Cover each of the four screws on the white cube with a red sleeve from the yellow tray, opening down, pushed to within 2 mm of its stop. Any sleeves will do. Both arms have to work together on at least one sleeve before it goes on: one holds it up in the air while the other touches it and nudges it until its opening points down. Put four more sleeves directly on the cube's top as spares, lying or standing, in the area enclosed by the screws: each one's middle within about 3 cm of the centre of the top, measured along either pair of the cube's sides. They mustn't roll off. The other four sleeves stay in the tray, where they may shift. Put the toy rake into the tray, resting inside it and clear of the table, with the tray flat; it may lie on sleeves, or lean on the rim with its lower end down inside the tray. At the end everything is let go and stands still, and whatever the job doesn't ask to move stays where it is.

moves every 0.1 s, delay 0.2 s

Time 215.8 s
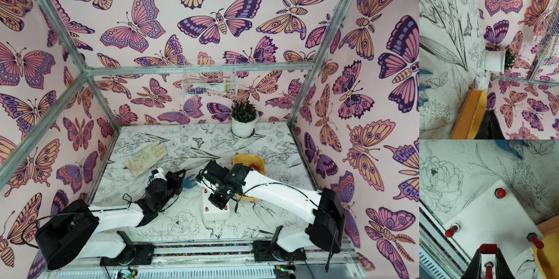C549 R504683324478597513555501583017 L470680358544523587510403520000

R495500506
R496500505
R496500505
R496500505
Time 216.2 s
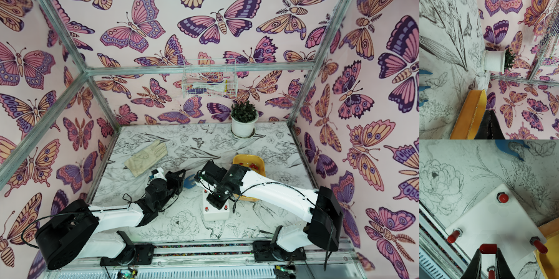C549 R503683324478597514556501583017 L470680358544523587510403520000

R496500505
R497500503
R499500502
hold
hold
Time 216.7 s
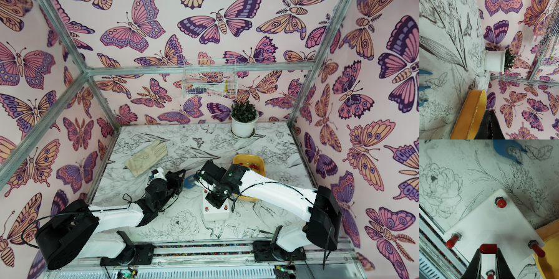C549 R502683325477596515556500583017 L470680358544523587510403520000

hold
R500504500
R499508500
R499511499
R500514498
R502517497
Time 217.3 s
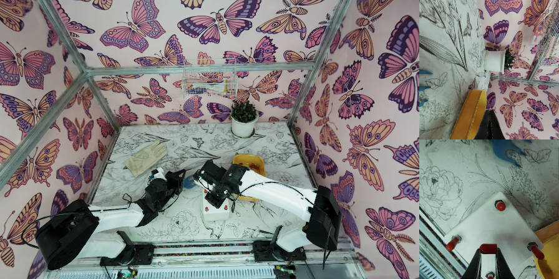C549 R501683326476596516557500583017 L470680358544523587510403520000

R503517497
R504516497
R504515497
R504513497
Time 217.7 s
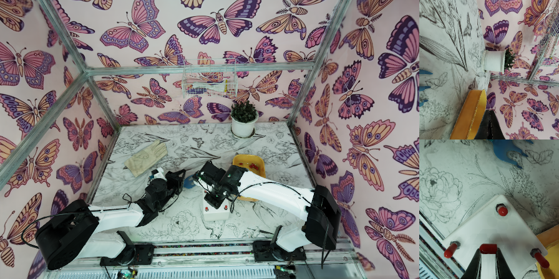C549 R500686326476596516556500583017 L470680358544523587510403520000

R504511497
R504509496
R505509496
R506509496
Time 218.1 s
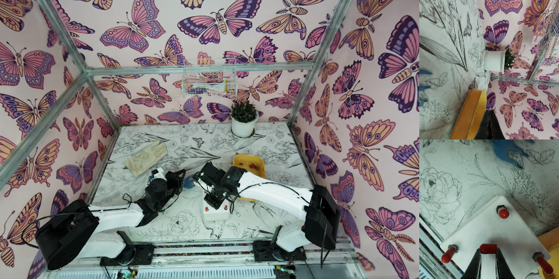C549 R500687326475595517556500583017 L470680358544523587510403520000

R505508496
R503505498
R501502499
hold
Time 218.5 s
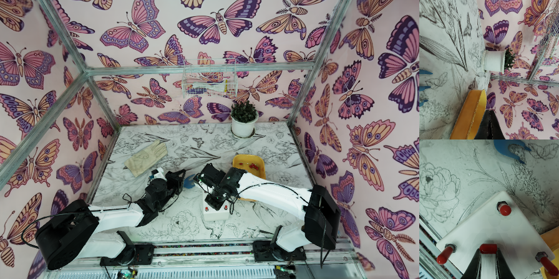C549 R501689325477596515556500583017 L470680358544523587510403520000

hold
hold
R500500500500499500514
R500499500500499500508
hold
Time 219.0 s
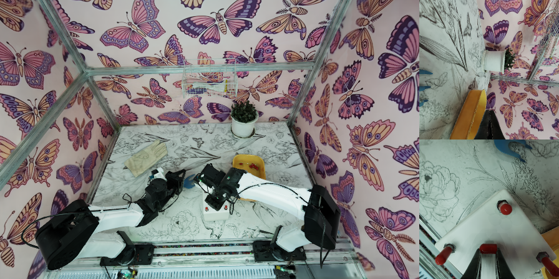C549 R501689325477596515556500583022 L470680358544523587510403520000

hold
R500490500
R500481500
R506469506500497500500
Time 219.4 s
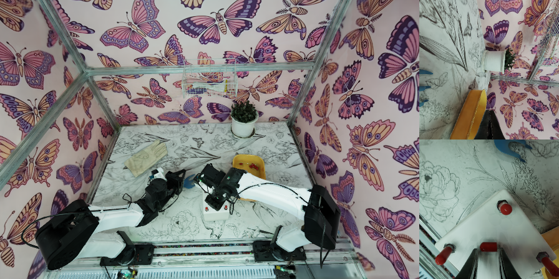C549 R502689325478596515556500583025 L470680358544523587510403520000

R511461512500495500500
R522468519500491499500
R532478524499489498500
R534486522498486498500
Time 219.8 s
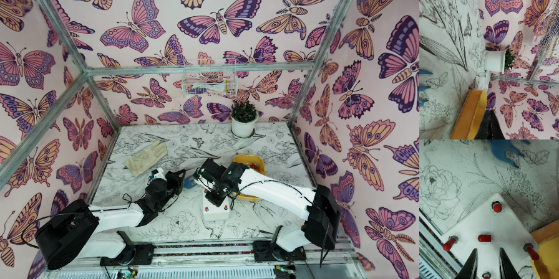C549 R503680329477596516555499584025 L470680358544523587510403520000

R533491521498484499500
R530494522499482500500
R530499524499481500500
R519499516499484501500
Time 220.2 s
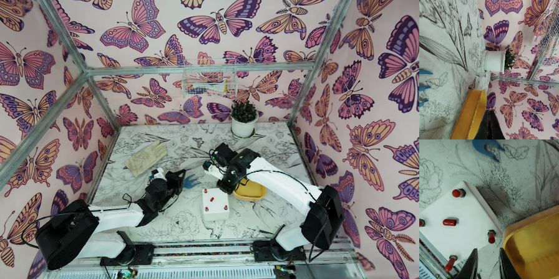C549 R515679338480597512548499588025 L470680358544523587510403520000

R517501517499483502500
R519502519499483502500
R525504525499483503500
R519502519499486502500
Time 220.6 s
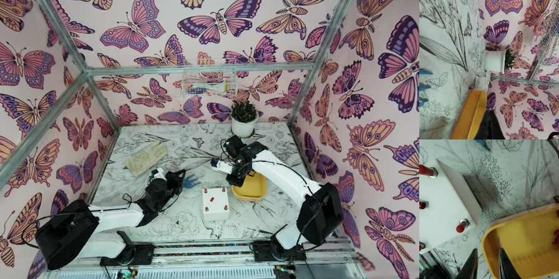C549 R523682345480598508537500593025 L470680358544523587510403520000

R518503518500485503500
R518503520501483504500
R524506525500483505500
R518504520500487504500
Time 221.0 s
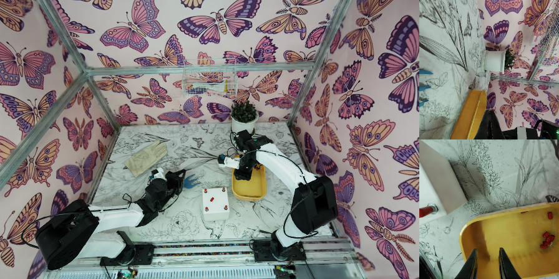C549 R531685352479598505527501596025 L470680358544523587510403520000

R516504520501485504500
R518504522501484505500
R523507527501484506500
R520505520501488505500
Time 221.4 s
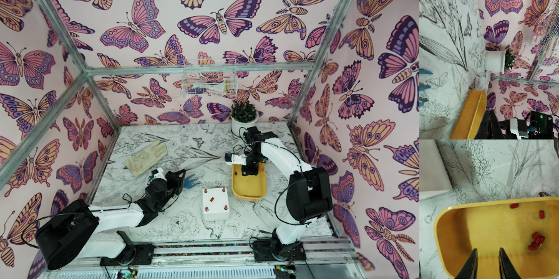C549 R538689359478598502518502598025 L470680358544523587510403520000

R516505515500487505500
R512501514501487505500
R512502516501488505500
R514503512500491505500
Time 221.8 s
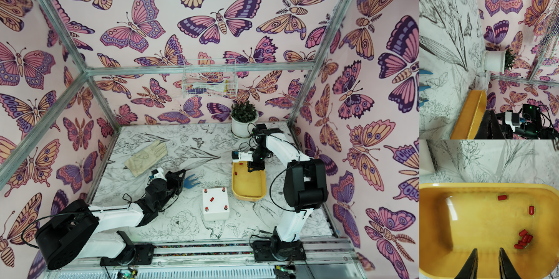C549 R545693367476597500506501600025 L470680358544523587510403520000

R511501508499492504500
R507499505499493504500
R505497504499494504500
R504498501498495504500
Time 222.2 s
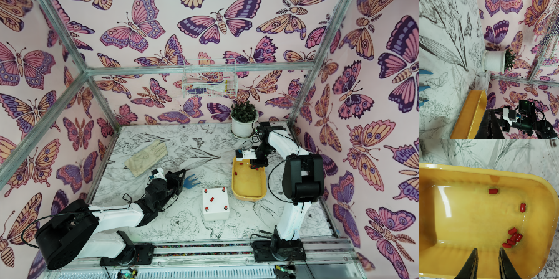C549 R550695372476597500499500600025 L470680358544523587510403520000

R505498501498496505500
R505498501497496505500
R505498501497496504500
R503498501497497504500
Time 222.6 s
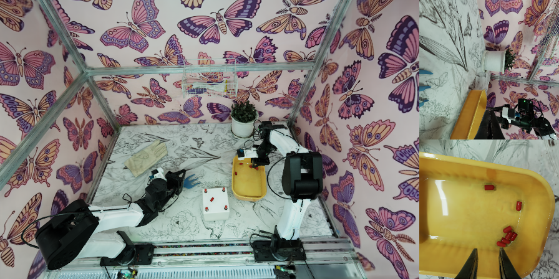C549 R552696374475597499495499600025 L470680358544523587510403520000

R501497498497498504500
R500496496497499504500
R500495495497499504500
R499495495498499504500
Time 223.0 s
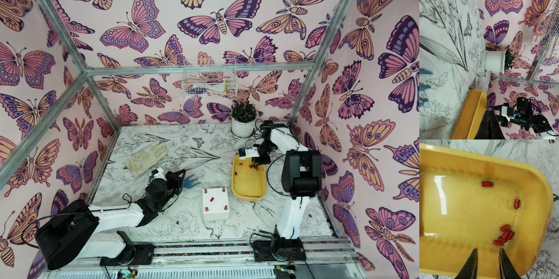C549 R553697375475597499493500600025 L470680358544523587510403520000

R499495496498499504500
R499496496498500503500
R499497497
R499499498
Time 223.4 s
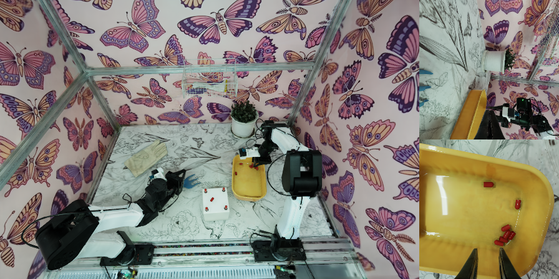C549 R553696375472596498493500600025 L470680358544523587510403520000

hold
hold
hold
hold
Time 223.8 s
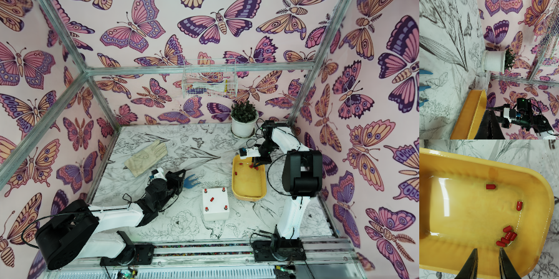C549 R553695374471596496493501600025 L470680358544523587510403520000

R487508500
R474515499
R473517499
R468523497499500500500
R472524499
R474525499
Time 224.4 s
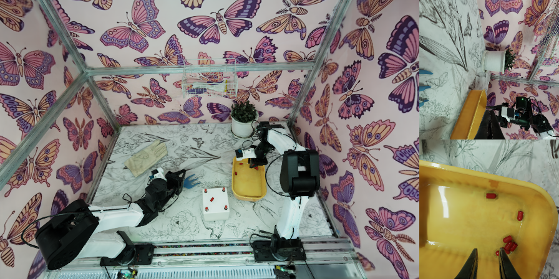C549 R546699374471596496491501600025 L470680358544523587510403520000

R480519499
R485517500
R489516501
R489518499
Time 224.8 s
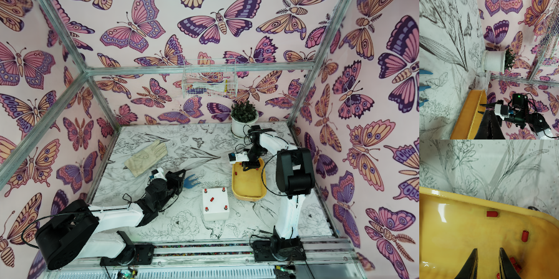C549 R540704374471596496491502600025 L470680358544523587510403520000

R489518498
R490516498
R491514498
R492514498
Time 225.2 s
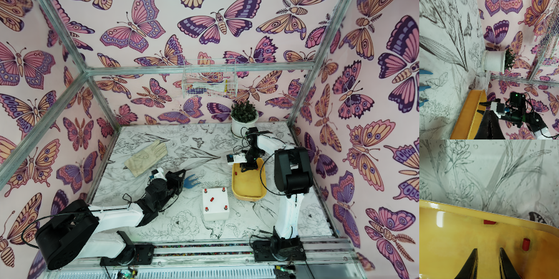C549 R538708374471596496491502600025 L470680358544523587510403520000

R493514497
R494513497
R495510497
R495508496
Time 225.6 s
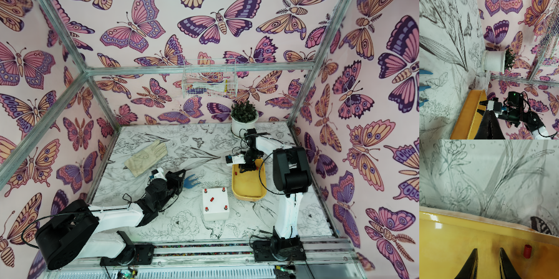C549 R538710374471596496492501600025 L470680358544523587510403520000

R495507496
R495506495
R496506495
R496506495
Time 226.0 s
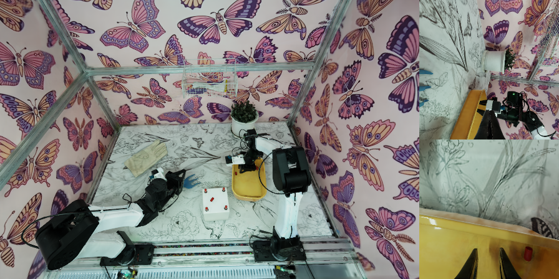C549 R537711374471596497492501600025 L470680358544523587510403520000

R496504496
R498502499
hold
hold
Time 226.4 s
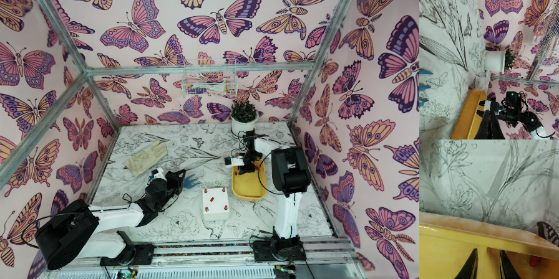C549 R536712373471596496492502600025 L470680358544523587510403520000

R499500500
R497500500
R495500500
R494500500
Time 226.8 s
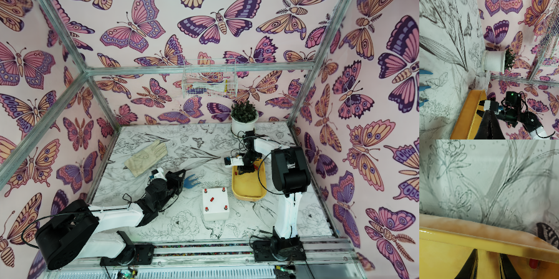C549 R536712373471596496493502600025 L470680358544523587510403520000

R495503500
R497505501
R499508501
R500511500
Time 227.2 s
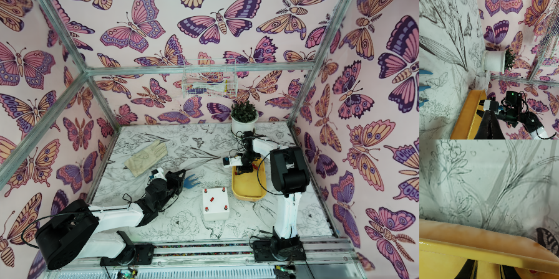C549 R534712373471596497493501600025 L470680358544523587510403520000

R501510499
R501509500
R500508501
R500506501
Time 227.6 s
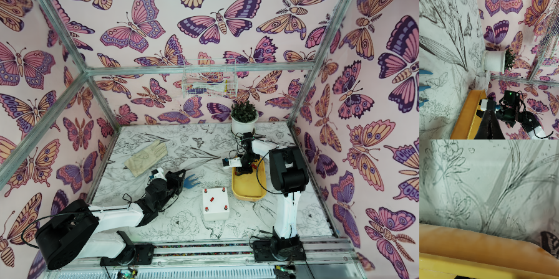C549 R534715373471596496493502600025 L470680358544523587510403520000

R501504500
R501502500
hold
hold
